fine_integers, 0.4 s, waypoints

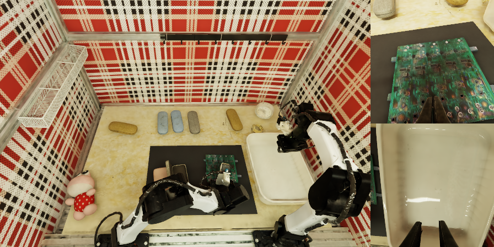R 314 -361 174, 16 2 -99, 9 -100 0, 19. L 257 -104 35, 86 -14 -50, -18 -98 -5, 3. Camera -128 80 895, 64 -3 -77, -2 -100 1
31380,-36059,17436,-31187,-1442,-2486,1949,25684,-10449,3492,26567,-2808,15495,349

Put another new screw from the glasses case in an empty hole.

31378,-36029,17469,-31240,-1399,-2399,1992,25336,-10458,4268,26301,-2469,15672,0
